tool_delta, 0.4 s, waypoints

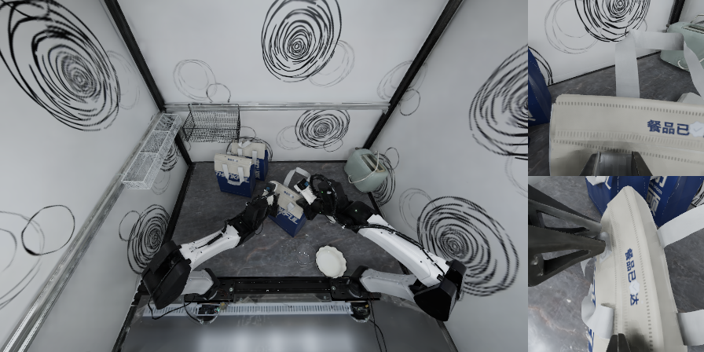R 147 640 382, -56 64 52, 68 1 73, 0. L 53 658 431, 50 27 82, 86 -4 -51, 22. Camera 901, 0 77 64, 100 0 0

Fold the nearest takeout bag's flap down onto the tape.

R498502498499498501500 L496503501499499501489
